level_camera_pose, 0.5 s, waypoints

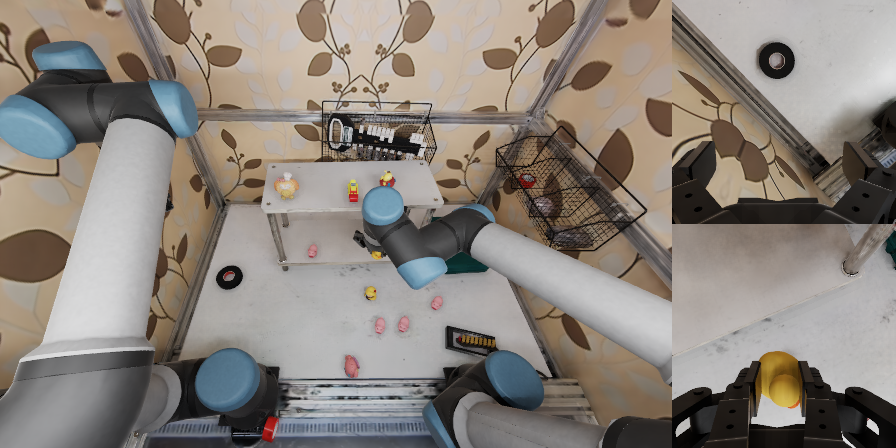R 121 632 443, 11 95 30, 93 0 -36, 24. L -401 441 454, 0 100 -1, 73 -1 -68, 85. Camera 880, 1 76 65, 100 -1 0
R530658361511595530593500464024 L400610364500600499573499432085

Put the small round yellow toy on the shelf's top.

R507618365501591542600501496000
